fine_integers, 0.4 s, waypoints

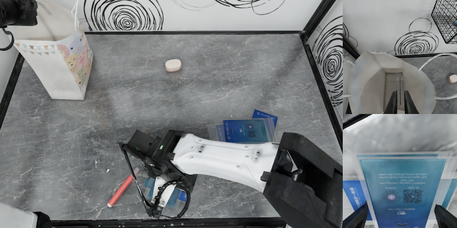R 162 -4 24, 1 0 -100, 35 94 1, 91. L 491 326 341, 84 -5 -54, -5 -100 2, 10. Camera 3 1 721, 47 -1 -88, 0 -100 1
16244,-370,2407,5542,30829,101,9103,49124,32616,34072,27232,-485,14823,1018

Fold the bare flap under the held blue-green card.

16041,-642,2389,5531,30874,-19,9198,50770,33636,34377,27301,68,15553,0
